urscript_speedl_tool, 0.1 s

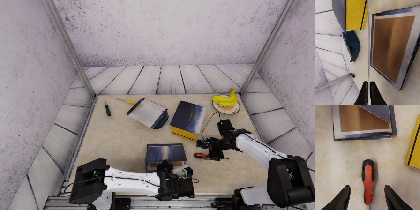R 247 813 369, -47 88 8, 8 -5 100, 55. L 24 747 292, 1 55 83, 5 83 -55, 1. Camera 880, -1 75 66, 100 2 0

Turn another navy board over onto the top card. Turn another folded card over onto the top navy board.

speedl(in_tool([-0.059, 0.023, 0.002, -0.02, 0.05, 0.23]), a=5) # right
rq_move(91) # right
speedl(in_tool([-0.015, 0.025, 0.014, -0.01, -0.05, 0.09]), a=5) # left
rq_move(255) # left
